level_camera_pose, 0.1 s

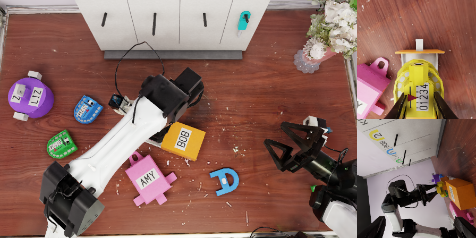R 248 697 134, -79 3 61, -16 95 -26, 89. L -68 756 175, -25 97 7, 35 3 93, 33. Camera 859, 1 97 24, 100 -1 0
R562674284421503561484595474089 L483689294475597507535503593033

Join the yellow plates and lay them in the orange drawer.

R562674284421503561484595474090 L483691294476597507536502593000
